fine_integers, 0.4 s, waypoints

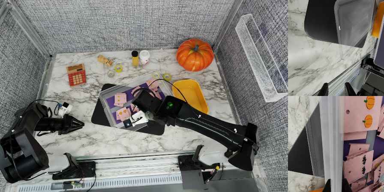R 206 -49 190, 40 26 -88, 82 34 47, 11. L 194 266 101, 12 -76 -64, 12 -63 77, 24. Camera -87 -25 889, 47 -3 -88, -6 -100 0
20567,-4853,18998,15712,23986,6596,1086,19355,26604,10102,22593,1943,715,2381

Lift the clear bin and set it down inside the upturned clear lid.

20833,-4441,12813,15608,24189,6706,0,19352,26602,10093,22591,1946,708,2480
